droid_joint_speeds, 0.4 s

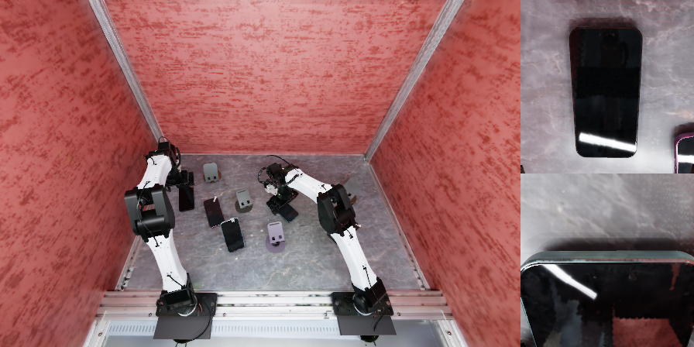R joints 33 140 117 -67 0 -10, 399 -53 13, 0 -1 -100, 68 -74 1, 95. L joints 13 120 104 -63 0 0, 437 406 111, 19 4 -98, 23 -97 0, 94. Camera -118 59 877, 64 -1 -77, 0 -100 1

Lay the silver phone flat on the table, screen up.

[0.00, 0.02, 0.04, -0.02, 0.00, 0.00, 0.00, 0.00, 0.00, 0.00, 0.00, 0.00, 0.00, 0.00]
